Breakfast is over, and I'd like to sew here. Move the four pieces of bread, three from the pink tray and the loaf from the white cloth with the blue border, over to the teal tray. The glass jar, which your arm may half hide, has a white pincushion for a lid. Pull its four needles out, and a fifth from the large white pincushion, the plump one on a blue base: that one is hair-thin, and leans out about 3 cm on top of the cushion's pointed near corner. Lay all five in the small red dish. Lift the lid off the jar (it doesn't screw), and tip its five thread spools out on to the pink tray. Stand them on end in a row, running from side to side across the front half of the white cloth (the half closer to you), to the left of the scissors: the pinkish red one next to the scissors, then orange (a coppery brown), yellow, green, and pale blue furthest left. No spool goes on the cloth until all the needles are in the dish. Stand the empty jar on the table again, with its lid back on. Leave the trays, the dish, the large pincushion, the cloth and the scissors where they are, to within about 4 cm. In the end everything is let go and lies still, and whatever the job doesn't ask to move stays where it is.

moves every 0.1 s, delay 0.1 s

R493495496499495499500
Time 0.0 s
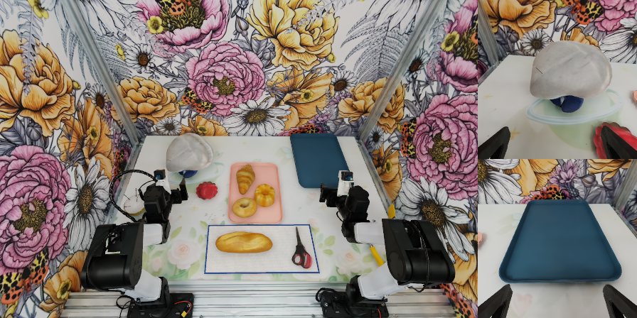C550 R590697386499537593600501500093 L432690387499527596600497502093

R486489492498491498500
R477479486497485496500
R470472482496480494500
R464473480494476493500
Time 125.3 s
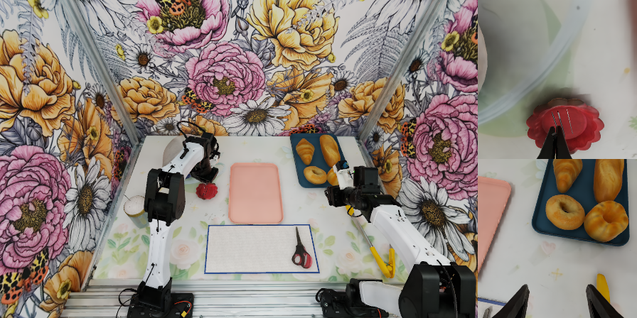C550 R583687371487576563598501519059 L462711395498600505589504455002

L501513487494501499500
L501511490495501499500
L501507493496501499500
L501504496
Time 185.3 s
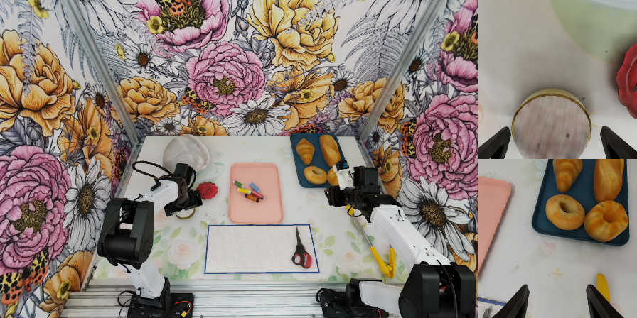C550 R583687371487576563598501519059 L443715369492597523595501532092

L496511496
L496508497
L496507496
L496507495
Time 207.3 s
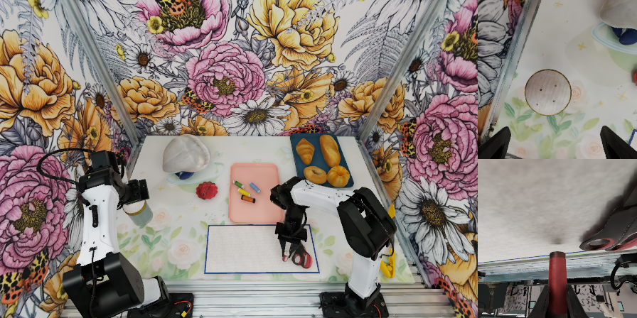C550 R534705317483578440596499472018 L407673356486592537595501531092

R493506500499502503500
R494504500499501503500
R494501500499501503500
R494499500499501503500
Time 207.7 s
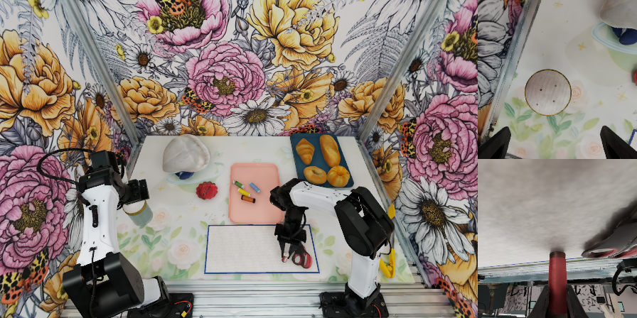C550 R534707317483578440596499472018 L407673356486592537595501531092

R494499499499501503500
R494499499499502503500
R495499500
R496499499
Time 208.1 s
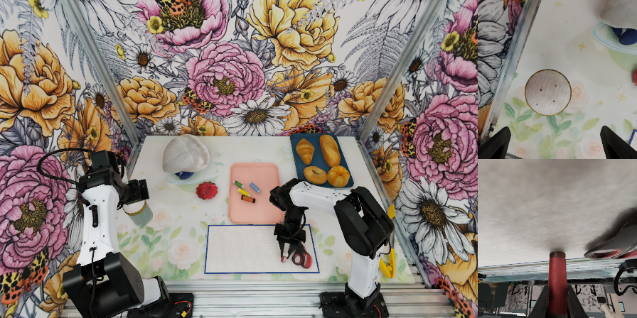C550 R533707317481577440596501471018 L407673356486592537595501531092

R498499499
hold
hold
hold
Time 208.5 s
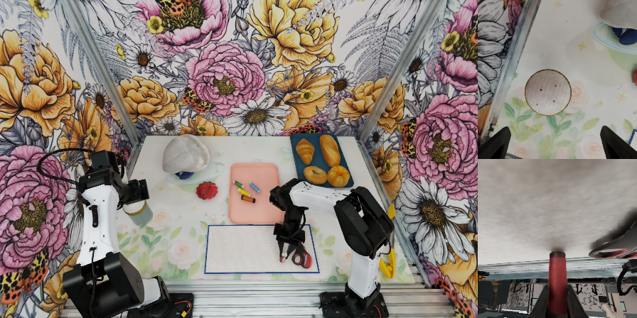C550 R533707317480577439596501470018 L407673356486592537595501531092

hold
R500500500501499500516
R500500500501499500516
R500500501501500500510
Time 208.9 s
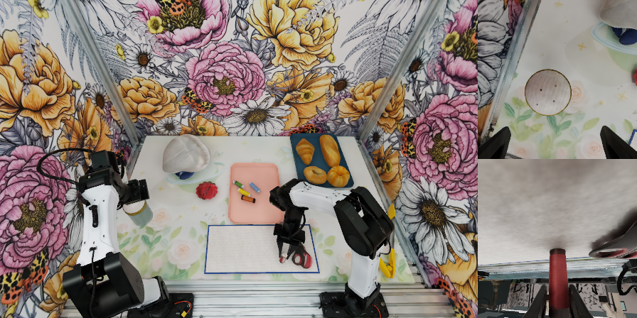C550 R533707316480577439596501471033 L407673356486592537595501531092

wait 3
R504496511
R508492521
R510483530503499499500
R513476536506496497500
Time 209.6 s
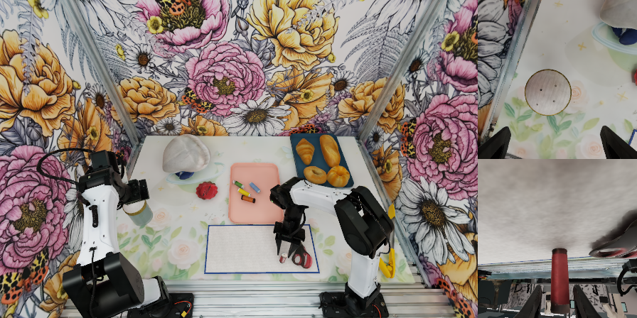C550 R533705321478578441595503469033 L407673356486592537595501531092

R516466536510491496500
R518459535514488494500
R514468530515485496500
R511478524516483498500
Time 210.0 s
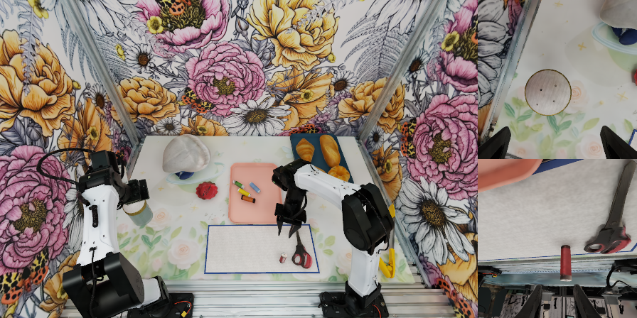C550 R534694334482586453597507476033 L407673356486592537595501531092

R506492518516481501500
R501498518517480504500
R495499523520480507500
R491499525522480510500
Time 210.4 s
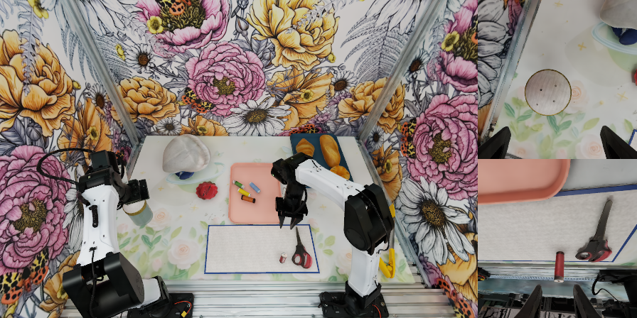C550 R535694339487591461599511492033 L407673356486592537595501531092

R489500526523480510500
R489501526523480510500
R487501528524479511500
R487501529524479511500
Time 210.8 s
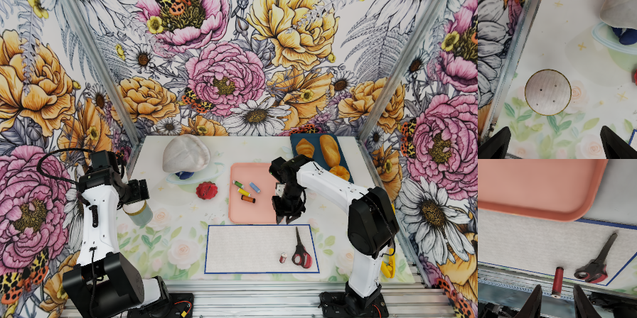C550 R533697343484595474597520512033 L407673356486592537595501531092

R486500530525479512500
R485499531525480512500
R485498532526480512500
R484497534526480512500
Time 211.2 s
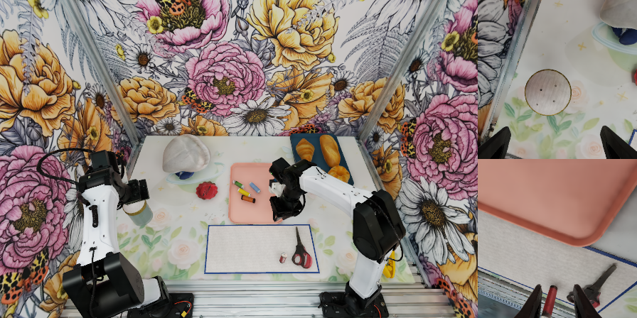C550 R531699349478597487591525532033 L407673356486592537595501531092

R484496535526480512500
R483495535526480512500
R482494535527480512500
R482492535527481513500
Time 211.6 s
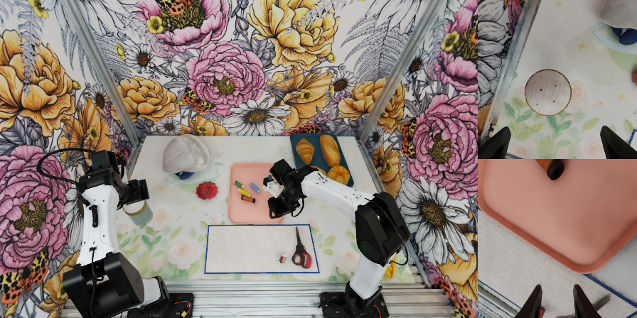C550 R528703354471596499582525552033 L407673356486592537595501531092

R482490535527481514500
R481489536527481515500
R480488536527480515500
R478487535527480515500
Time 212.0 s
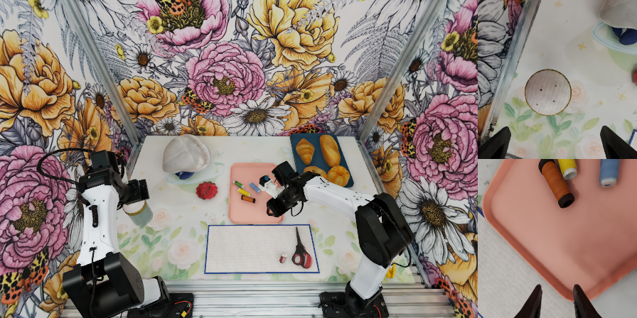C550 R525706360462592509569521569033 L407673356486592537595501531092

R478486535527480515500
R479486533526481515500
R482486528522484512500
R484487525519486511500
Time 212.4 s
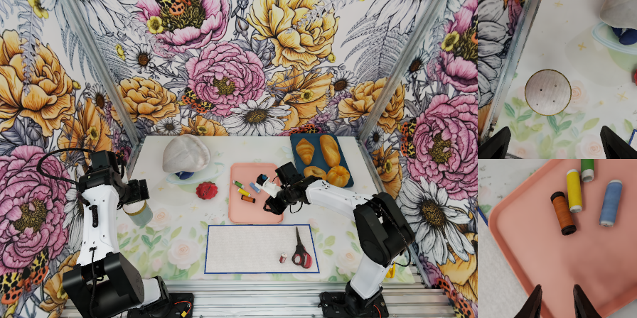C550 R522706366451585518555514582033 L407673356486592537595501531092

R485490522517488510500
R487494520515489509500
R488497518514490508500
R488496518513490507500
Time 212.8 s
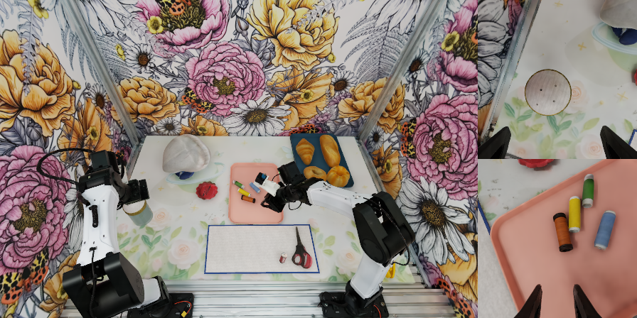C550 R519705370444580522547509588033 L407673356486592537595501531092

R489495519514490508500
R490494517512492507500
R492494514509494506500
R493494511507496504500
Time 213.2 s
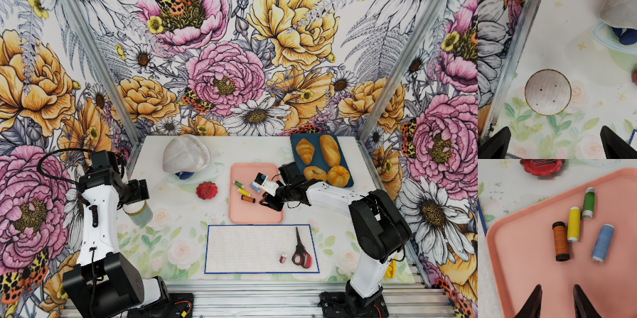C550 R518706372439576523541504591033 L407673356486592537595501531092

R495494510506497504500
R495495510506498503500
R495495510505498503500
R496496508504498503500
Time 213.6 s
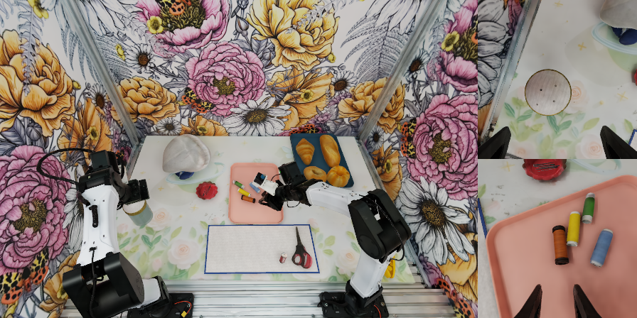C550 R517705373438575524539502592033 L407673356486592537595501531092

R498496506503499502500
R498496505503499502500
R498496503
R499498501
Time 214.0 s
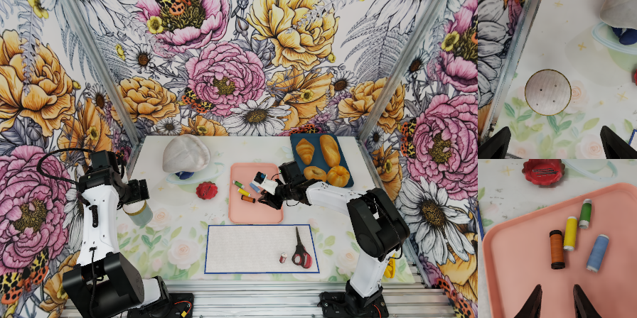C550 R516704375436573526538501593033 L407673356486592537595501531092

hold
hold
hold
R492506501500499502500
R484512503502497505500
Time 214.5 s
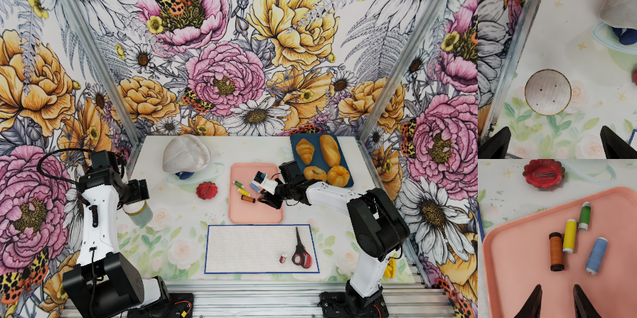C550 R516704375436572526537500593033 L407673356486592537595501531092

R478518505502496508500
R478519504503496509500
R481515502502497508500
R483511500502498506500
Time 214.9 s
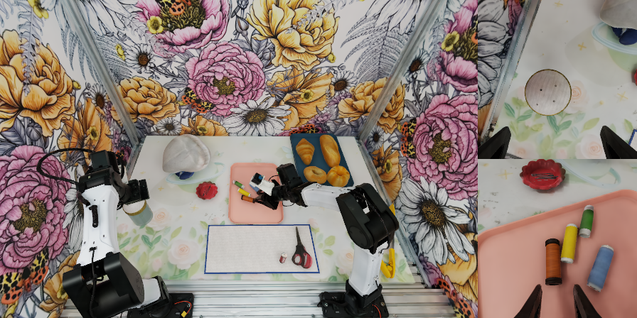C550 R512711378431567525535500594033 L407673356486592537595501531092

R485508501502499505500
R488509499501499504500
R492509498
R494510496
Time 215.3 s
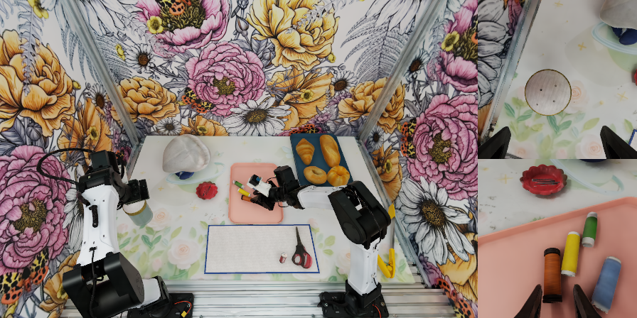C550 R509713380428564527533498594033 L407673356486592537595501531092

R494511495
R494512495
R494514494
R495512494
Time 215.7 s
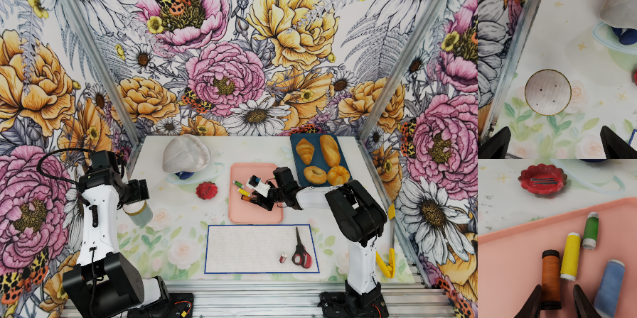C550 R508715380427563527533498594033 L407673356486592537595501531092

R496508494
R496506494497500500495
R497505494497500500495
R497505494497500500494
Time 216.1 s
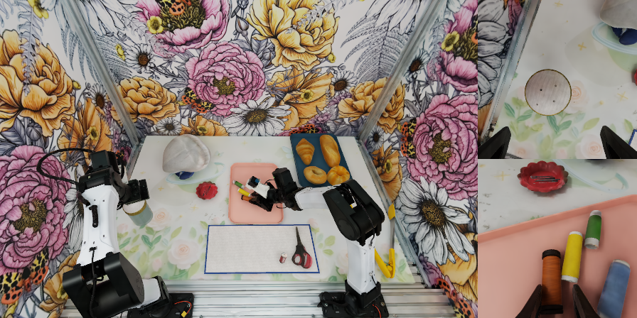C550 R508716380427563527533498594028 L407673356486592537595501531092

R497505494497500500494
R497505494498500500494
R499504496498500499494
R500503498499500499494
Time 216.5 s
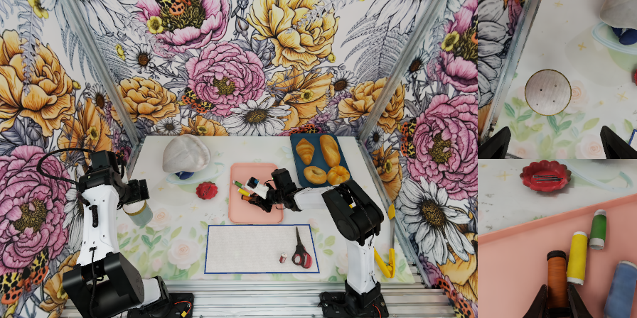C550 R507717379427563525533500594020 L407673356486592537595501531092

R501501500500501499494
R501501500500501500494
R501501500500501500495
R501501500500500499495
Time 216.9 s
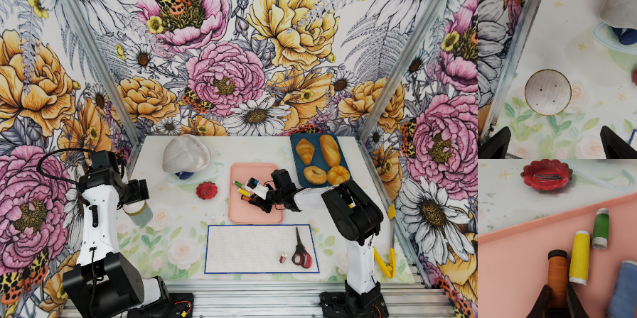C550 R506717379427563525533501594018 L407673356486592537595501531092

R501501500500500499507
hold
hold
hold
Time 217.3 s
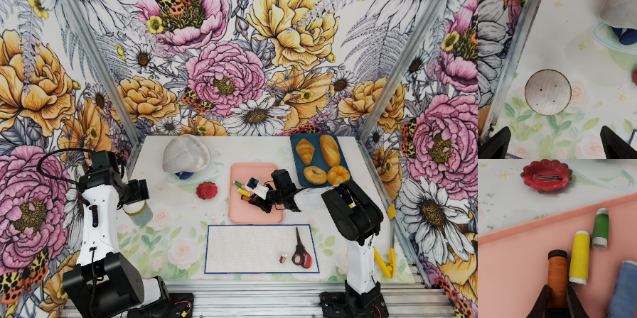C550 R506717379427563525533501594018 L407673356486592537595501531092

R501487500
R501474500
R502456498498501499500
R502439498498502499500
R502439495496507498500
R503449489491511496500
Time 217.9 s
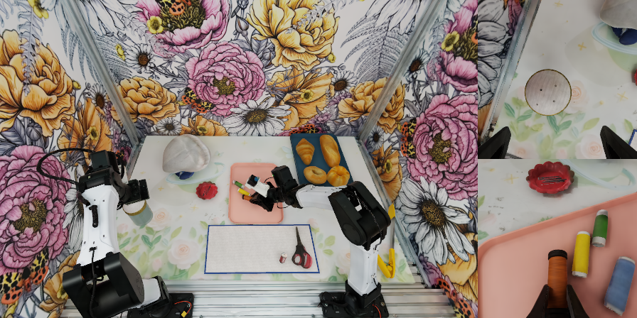C550 R507706377429566523534504594018 L407673356486592537595501531092

R507472481484515493500
R510487479480517492500
R512490480480519491500
R512486481481519492500
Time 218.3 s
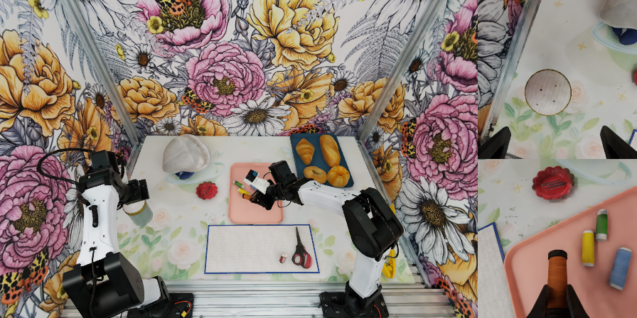C550 R509704369438576518547517587018 L407673356486592537595501531092

R511480483483519493500
R510478483483519493500
R511479482483520493500
R511481481482520492500
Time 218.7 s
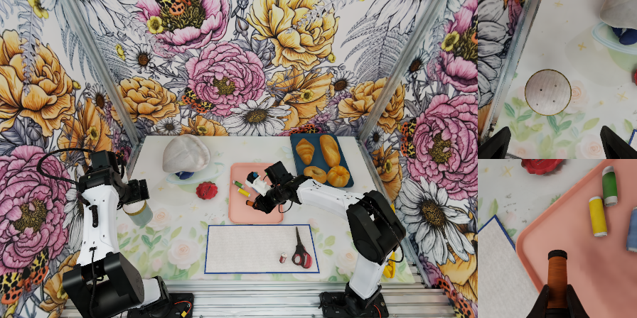C550 R511703362448585511562528573018 L407673356486592537595501531092

R511482479482519492500
R511482479482519492500
R511483479482519492500
R512485478482519492500
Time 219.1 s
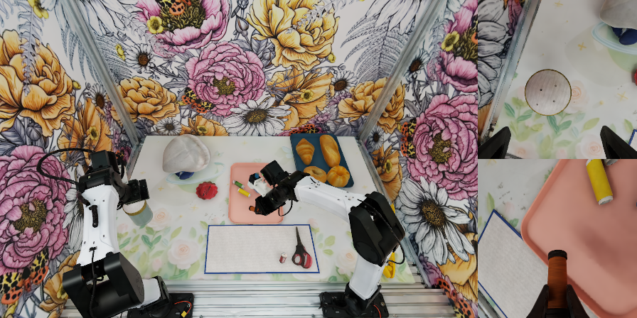C550 R513701355457590502576535555018 L407673356486592537595501531092

R512486477481519491500
R512488476481519491500
R511489476480519490500
R512492475479519490500
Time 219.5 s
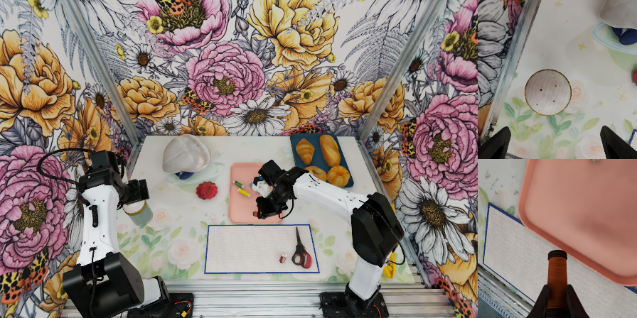C550 R516698348464593492587536535018 L407673356486592537595501531092

R511494475479518490500
R511494473478518490500
R510493471477518491500
R509492471477518491500
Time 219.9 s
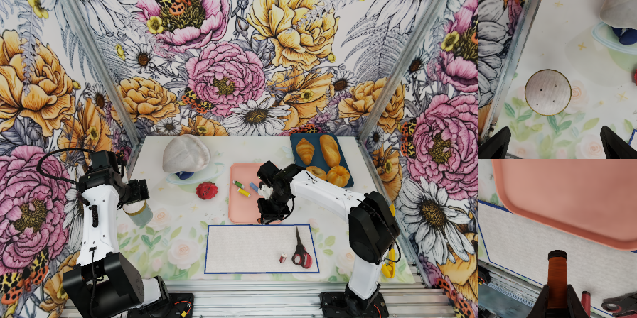C550 R518697342471594480594532513018 L407673356486592537595501531092

R509491472477518491500
R509491473477519491500
R509490472477519491500
R510490471477519491500
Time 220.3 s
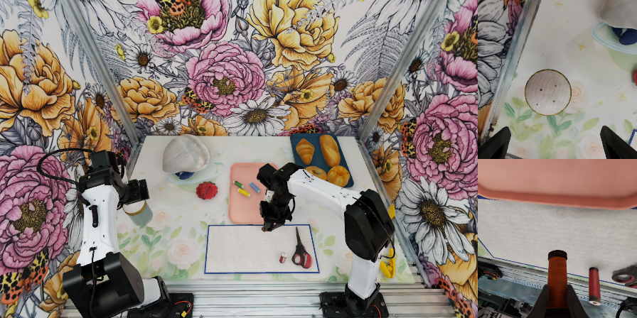C550 R520697335474590466597524491018 L407673356486592537595501531092

R509489471477518491500
R509490471476518491500
R508494468476517491500
R508497466476517490500
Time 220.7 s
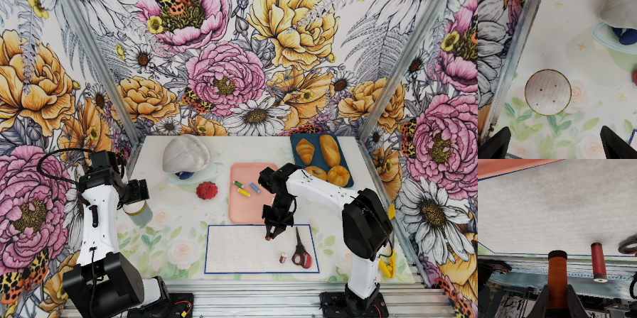C550 R521695328474585453595514473018 L407673356486592537595501531092

R505507467481513492500
R502513472486509494500
R499515478491506497500
R495513486495504499500
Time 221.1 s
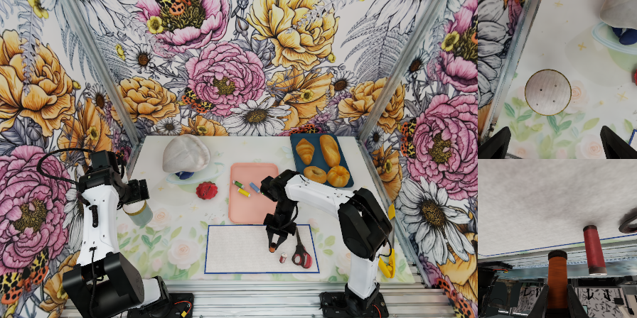C550 R523699320475579444592502462018 L407673356486592537595501531092

R495511491497503500500
R496509494498503500500
R498509494498502500500
R499506494497502500500
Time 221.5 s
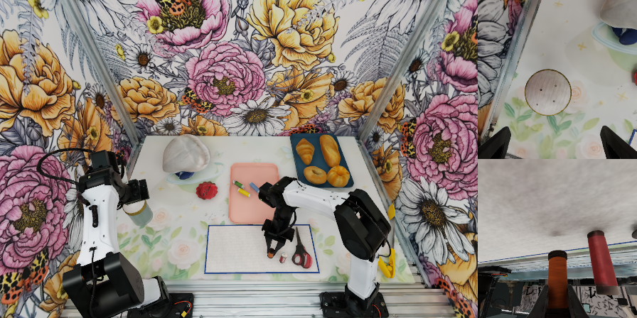C550 R521703318474579444592502461018 L407673356486592537595501531092

R499506495497502500500
R500506496497501500500
R500507496497501499500
R501505496497501499500
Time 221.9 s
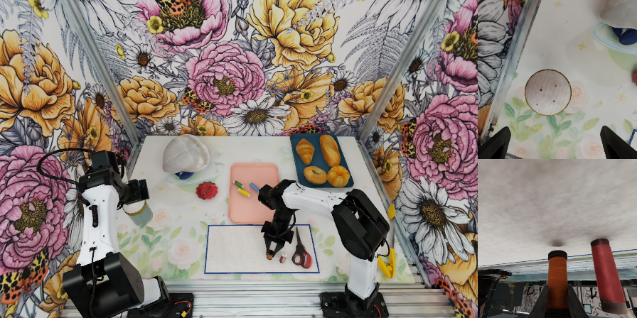C550 R521706318473579444592503460018 L407673356486592537595501531092

R501502495497501499500
R502499495497501499500
R502498495497501499500
R502498495497501499500
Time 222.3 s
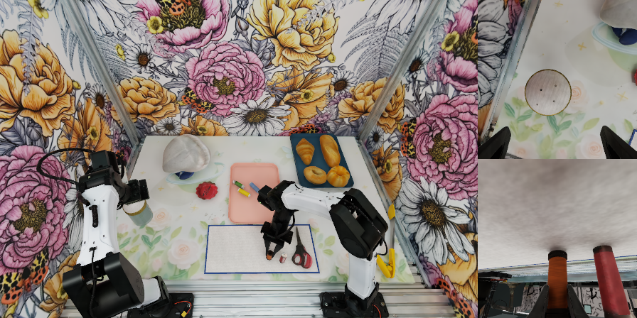C550 R521707318473579445592503460018 L407673356486592537595501531092

R502498495497501499500
R502498495497501499500
R502498495
R502498496
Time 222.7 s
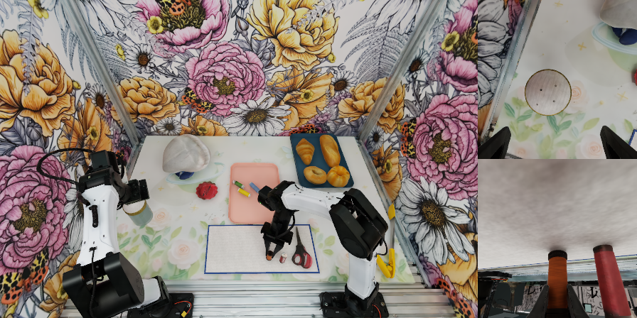C550 R521707318473578444591503459018 L407673356486592537595501531092

R502498497
R502498498
hold
hold
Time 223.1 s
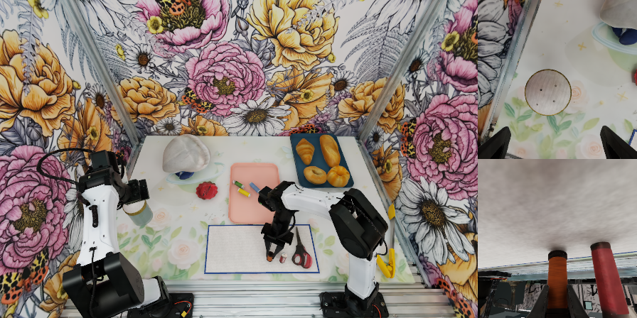C550 R521707317473577442591501459018 L407673356486592537595501531092

hold
hold
hold
R500500501500500500516
R500500501501500500516
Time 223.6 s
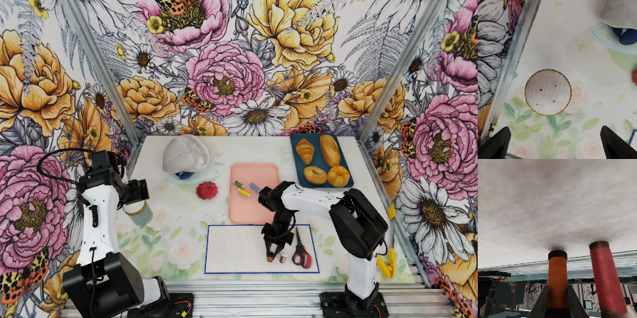C550 R521707317474577442591501459024 L407673356486592537595501531092

R500500501501500500510
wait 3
R504496511
R509493521
R513482531504498499500
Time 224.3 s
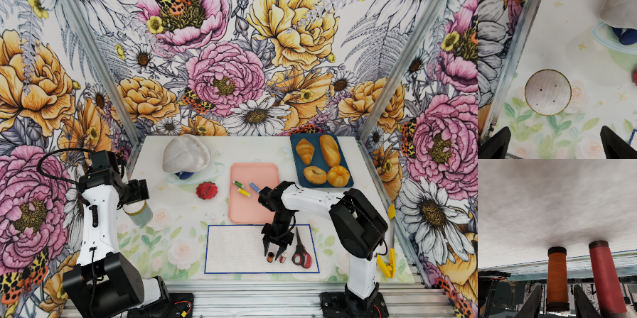C550 R522705317473577442591501459033 L407673356486592537595501531092

R516475538507495498500
R519468538512489496500
R521463536515484493500
R517474531517481494500
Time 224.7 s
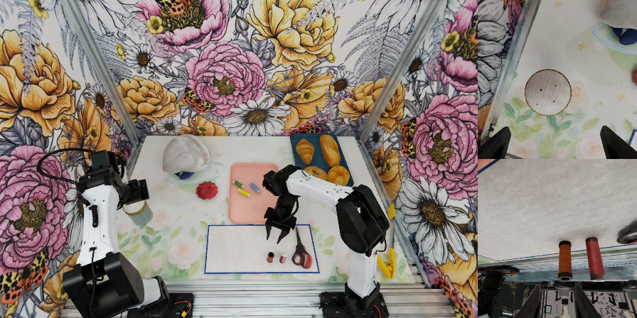C550 R524695331475584451593507463033 L407673356486592537595501531092

R512486527518480496500
R508501524518480498500
R502507525519480501500
R496508531522480504500
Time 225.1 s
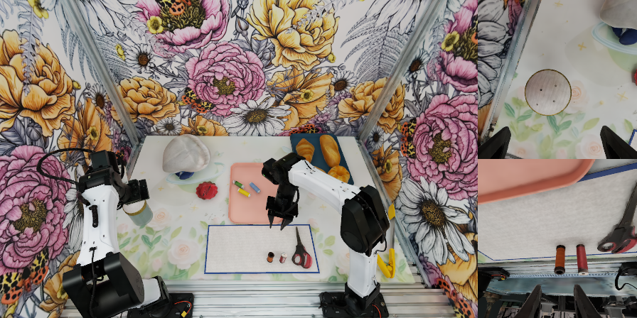C550 R527692337483590461597509480033 L407673356486592537595501531092

R490508534524480507500
R488507535526479508500
R487506535526480509500
R487503536527480510500
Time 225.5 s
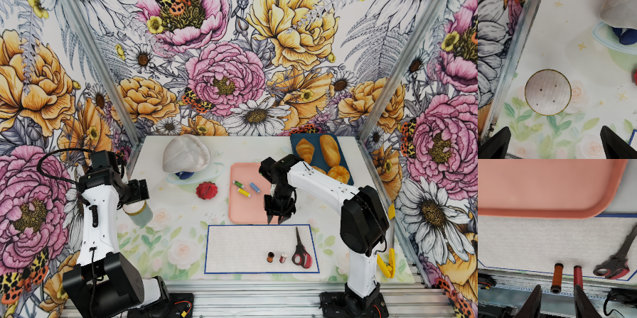C550 R525696343484595474599516499033 L407673356486592537595501531092

R485500538528480510500
R485499540529480510500
R485499541529480510500
R485499541529480511500
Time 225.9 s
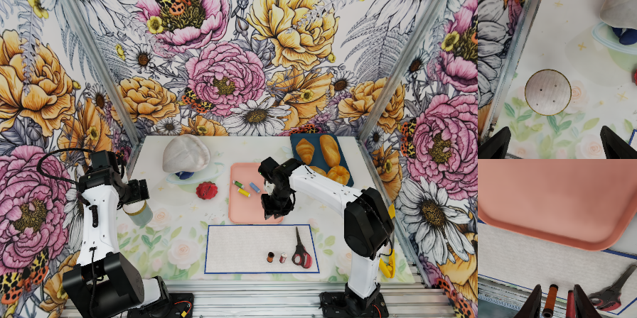C550 R523699350480597489595522520033 L407673356486592537595501531092

R484497542529480511500
R482495542530480511500
R480493544531480511500
R481492544531481512500
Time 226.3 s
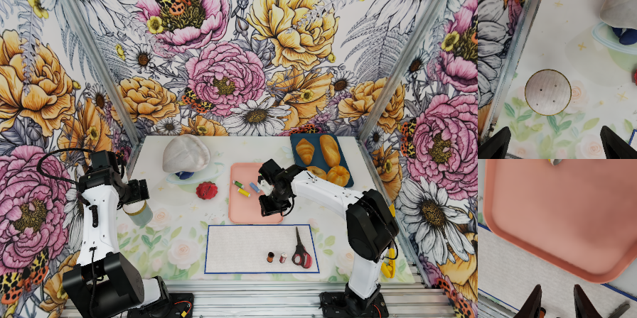C550 R520703356473596502588524542033 L407673356486592537595501531092

R481490545531481512500
R482488546531481512500
R481486547532481513500
R480485546532481513500
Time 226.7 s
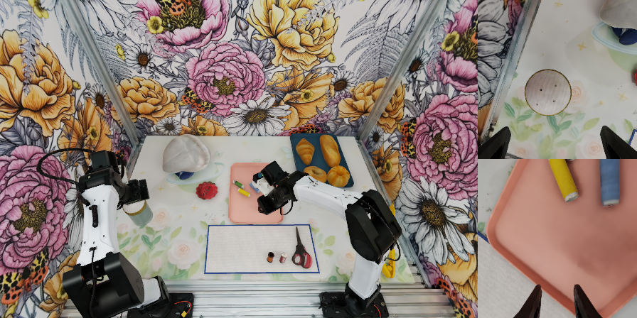C550 R518706364465592516577520560033 L407673356486592537595501531092

R480484542530482513500
R481482536526485512500
R482482533523487511500
R484484530521489510500
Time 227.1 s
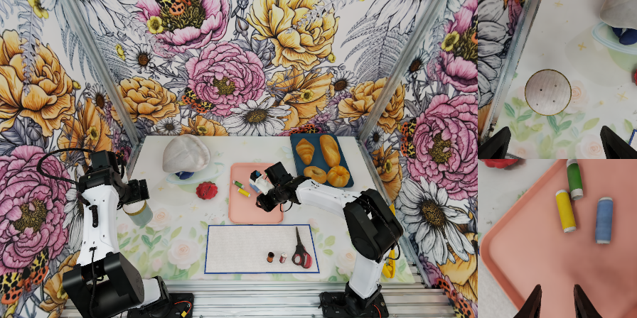C550 R515707371455585526566513574033 L407673356486592537595501531092

R485486527519490509500
R487489525517490508500
R489491522514492506500
R490493521513493506500
